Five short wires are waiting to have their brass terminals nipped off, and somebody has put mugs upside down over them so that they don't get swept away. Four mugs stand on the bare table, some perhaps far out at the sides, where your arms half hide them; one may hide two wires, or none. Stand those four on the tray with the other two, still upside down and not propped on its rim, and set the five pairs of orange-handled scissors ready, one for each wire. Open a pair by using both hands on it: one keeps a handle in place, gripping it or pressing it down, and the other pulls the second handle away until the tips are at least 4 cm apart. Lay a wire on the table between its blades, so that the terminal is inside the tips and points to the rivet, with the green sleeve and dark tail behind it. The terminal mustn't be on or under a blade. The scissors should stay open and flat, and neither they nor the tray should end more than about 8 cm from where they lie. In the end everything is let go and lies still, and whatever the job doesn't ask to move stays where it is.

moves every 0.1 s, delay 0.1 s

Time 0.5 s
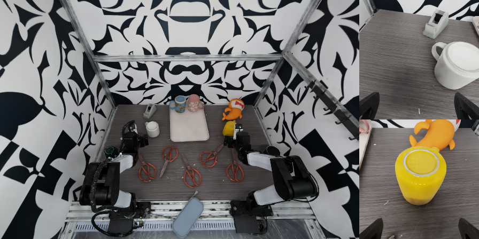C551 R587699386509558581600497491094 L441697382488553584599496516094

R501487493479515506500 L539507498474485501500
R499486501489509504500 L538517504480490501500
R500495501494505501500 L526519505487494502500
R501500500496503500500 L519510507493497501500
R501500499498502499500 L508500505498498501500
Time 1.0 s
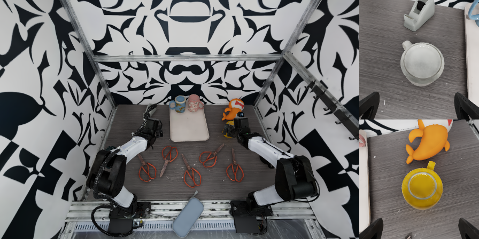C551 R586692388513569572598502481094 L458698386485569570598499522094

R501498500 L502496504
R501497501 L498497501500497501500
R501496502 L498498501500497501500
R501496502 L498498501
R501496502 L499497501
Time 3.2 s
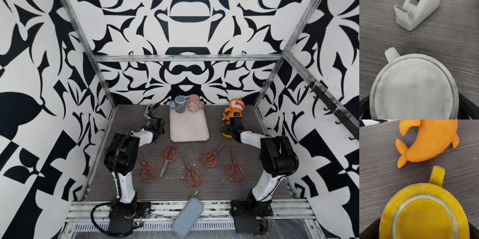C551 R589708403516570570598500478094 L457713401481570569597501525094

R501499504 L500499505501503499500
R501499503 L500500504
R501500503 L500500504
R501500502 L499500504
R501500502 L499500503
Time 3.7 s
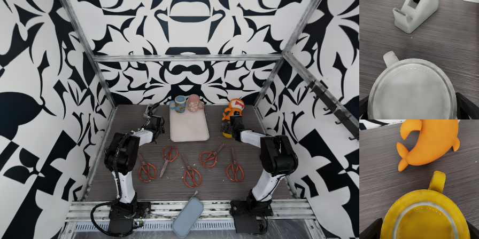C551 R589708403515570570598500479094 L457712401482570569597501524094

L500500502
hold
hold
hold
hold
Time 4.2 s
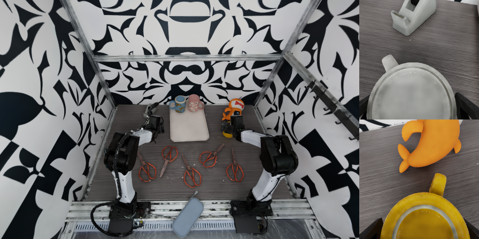C551 R589708404514569571598501480094 L457712402484570570597500522094

L499501499
L499501499
L499501499
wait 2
R501501499500501500460 L499501499500499500460
R501501499500500500460 L499502499500499500460
R500501499500500500460 L500502499500499500460
R500501499500500500460 L500502499500499500460
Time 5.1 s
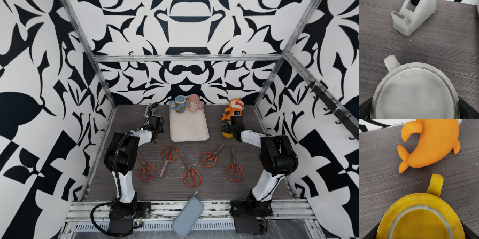C551 R590708404514569571598501480081 L457712402484570570597500523083

R500480499500500500460 L500483499500499500460
R500458499 L500465499
R491440497497495499490 L506447500498500501490
R482422496496489499490 L513429501499500501490
R454414508501471500490 L534432516502501500490
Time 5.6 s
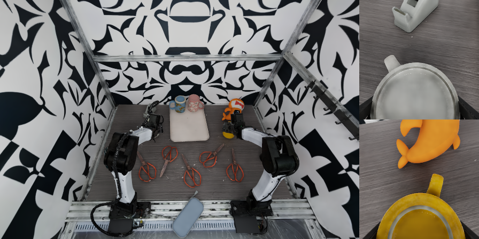C551 R589703402513576564598498482081 L457709401482575563597504522083

R430415517504455502490 L554442527506502499490
R413428525508447503490 L569461534507503499490
R406441528509446503490 L572485536504504500490
R407468531510447502490 L569495537504503500490
R409487531511448502490 L566489542507503499490
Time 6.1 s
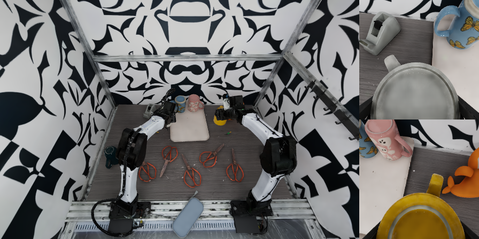C551 R562680414475572565594500535081 L484700415490574567599503513083

R415501530511451502490 L555485543512501496490
R419503531512454503490 L546484542515500495490
R435507534514466504490 L526491530514499495490
R450511535514477505490 L513496524513498496490
R469509528512487505490 L504497515509497497490
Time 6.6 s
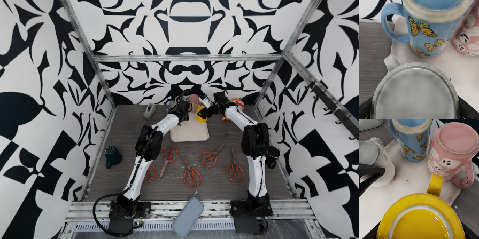C551 R537697426448571548568500573081 L501709426494571570600500507083

R480503526512494505490 L502496511507497498490
R486493518510496505490 L501496506505498499490
R488486514509497505490 L500500502502498500490
R491492506505497503490
R493499501501498502490
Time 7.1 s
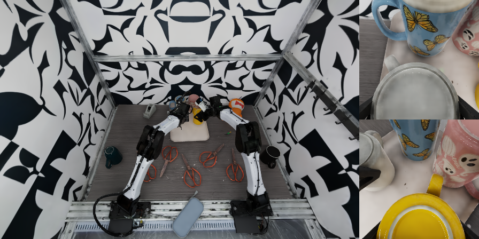C551 R535707430447570547566499575081 L501711427495570571600500508083

R494499501
R493498501
R493498501 L499499501
R493498501 L499499501
R494498501 L499499501
R493498501
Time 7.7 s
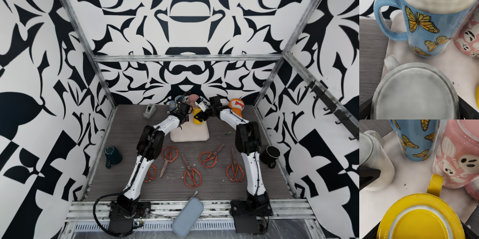C551 R535707430447570547566500575081 L501711427493570571600500509083

R494498500
R495498500
R495498499
R496498499
R496498499
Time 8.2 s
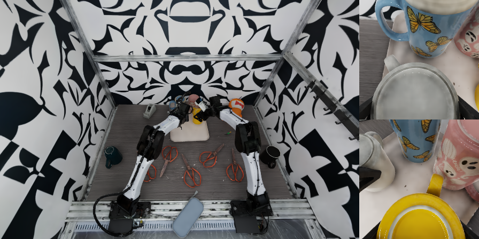C551 R535707431446569547566500576081 L501711427493570571600500510083

R496498499
R496498499
R497498499
R497498500
R498498500
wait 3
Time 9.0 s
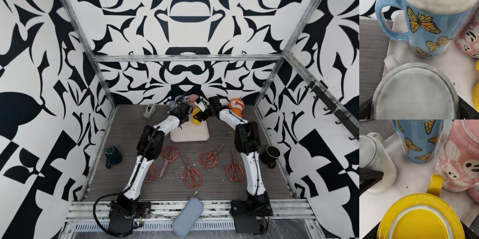C551 R534707430445569547565500576081 L501711427493570571600500510083

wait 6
R501499500500500500514 L500499500500500500514
R501499500500500500514 L500499501500500500512
R501499501500500500513 L500499501500500500511
R503502500
R509501495 L502498492
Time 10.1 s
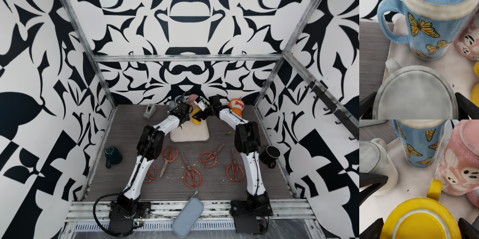C551 R533705431443567547564500577093 L501710428493569572599500510094

R514497491 L504493485
R524485482 L504482472
R530473474 L505467461
R539454472501502499500 L500445455502502498500
R544443473502504499500 L494431455506503496500
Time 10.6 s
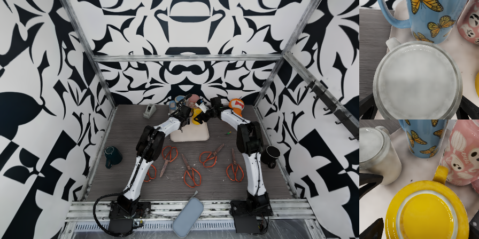C551 R538703425444570545564501577093 L502709418492572569600503509094

R554450465501512499500 L472438453506503497500
R563465456499520499500 L455452452505504498500
R570482445495524499500 L443468449502505500500
R573487446495526498500 L437476449500506500500
R573488448496526498500 L438479448499508500500
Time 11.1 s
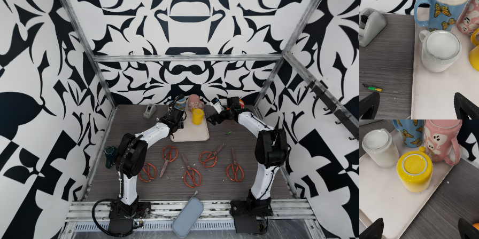C551 R560689408453570553576502565093 L484693397493570571600502508094

R572490446496526498500 L443481446499510499500
R571494444496526498500 L446485444499512499500
R570498442495525498500 L448490443498513499500
R569504441494524498500 L450496441498514500500
R568508439493524498500 L453501439497516500500
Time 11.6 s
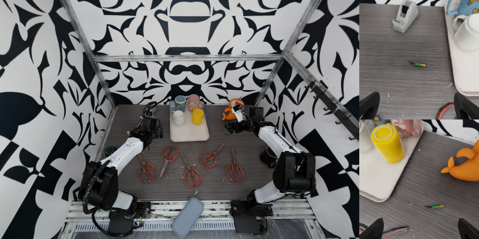C551 R587683388471571564592502540093 L456687376496570571600501504094

R566512438493523498500 L456505437496518500500
R564515437493522498500 L459506438497520499500
R562517438493522498500 L463507440499522499500
R561519438493520498500 L466509441500524499500
R559521440494520499500 L465511444502521500500
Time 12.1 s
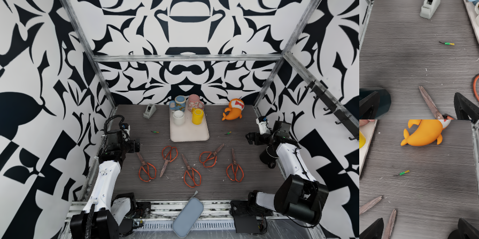C551 R616685368494574567600500509093 L428686354498570571600503500094

R557523441495519499500 L463511447504519500500
R547524447495517500500 L466512454503514499500
R539522453495515501500 L470512461503510499500
R524518465496511502500 L482507475503506497500
R514516473496509503500 L487500485503502497500
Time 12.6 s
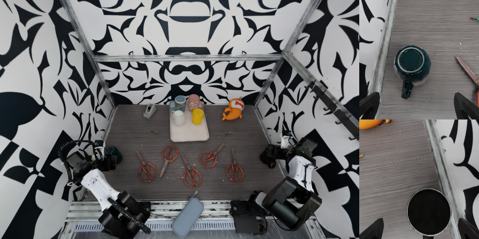C551 R639690350513575564598498482093 L404693334496573568600502504094

R503514482496505503500 L498493496505503498500
R497512487497503503500 L505490501506504499500
R496512489497502503500 L511492503506505498500
R495512490497502503500 L512493503505505498500
R495511490497502503500 L512493503505505497500
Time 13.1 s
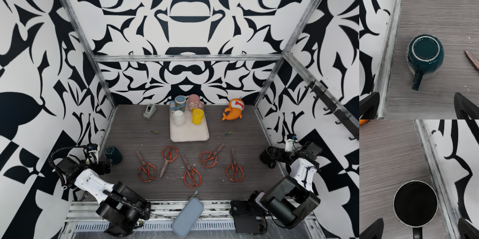C551 R641691348515576564598498480093 L401692332494573568600503505094

R495510490497502503500 L512494503505505497500
R496508492498501502500 L510494503505504498500
R498504494 L507494502504503499500
R498501497 L505496502503502499500
R499500498 L503499501
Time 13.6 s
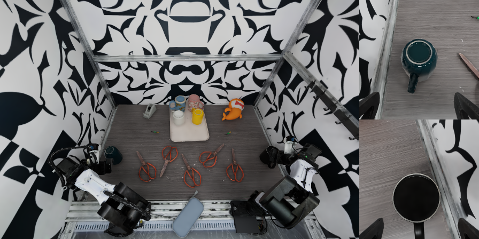C551 R640693346514577562598500478093 L403691333498570572600501501094

hold
hold
L499502499
L499502499
L499502499
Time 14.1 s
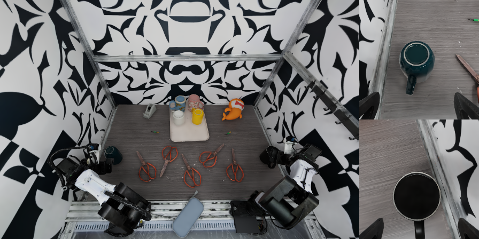C551 R640693345514578562598500479093 L404690333499569572600501500094

hold
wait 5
R501502503501500499500 L491501508501497503500
R502504506502500497500 L482500517503495506500
R505508512503500496500 L480509528504494508500
R509510517504501495500 L481518536505495507500
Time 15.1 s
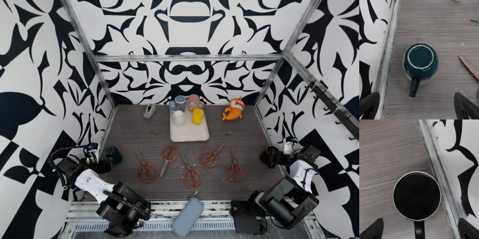C551 R640695345514577562598500479093 L402691335497568573600503501094

R510518520504502495500 L487527535504495505500
R510527519503503497500 L488529533503495504500
R509528519500503499500 L491524532502495503500
R509522522499503499500 L493520532501496502500
R507513520499501499500 L497514525500498501500
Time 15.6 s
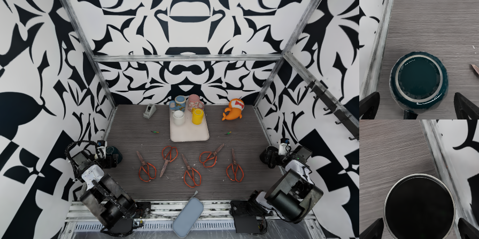C551 R640706351512577562598501480093 L402705348499569573600501500094

R505509515499501499500 L501512517499499500500
R506503510 L499505509
R507499508 L497501506
R507497507500502498500 L495499504500497503500
R507497507 L495499504500497503500
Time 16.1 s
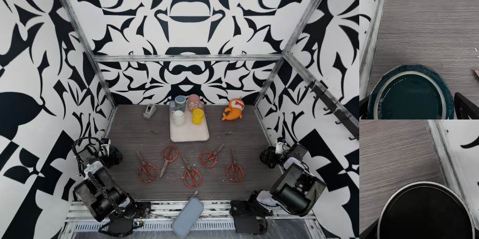C551 R639709353511578561598502480093 L403709351501570572600499499094

R507497507 L496499503500498502500
R507497507 L496499503500498502500
R506497506 L496499503
R505498503 L497499502
R503498502 L498499501
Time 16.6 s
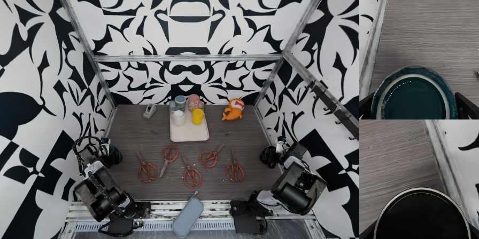C551 R640708354512578561598501479093 L403709352499570571600501500094

hold
hold
hold
hold
hold
R499501500500499500460 L500499501501500500460
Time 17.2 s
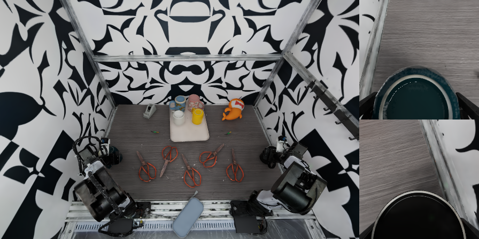C551 R641708355514578561598500478093 L402709352498570571600501501094

R499501500500499500460 L500499501501500500460
R499501499500499500460 L500500501501500500460
R499501499500500500460 L500499501501500500460
R499484499500500500460 L500481501501500500460
R499468499 L500462501
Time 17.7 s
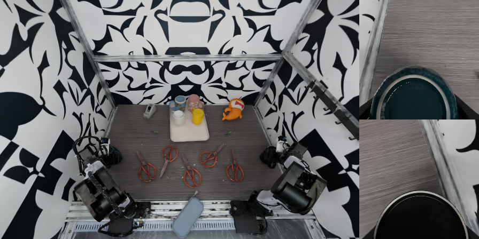C551 R641708355513578561598500479081 L403709352499570571600501501079

R491450498499501501490 L510444503500501500490
R484433499500503500490 L519430508501502500490
R467441504503509498490 L540441522503507501490
R453460505504516498490 L556462530503509500490
R438482507503516500490 L570483533502513499490
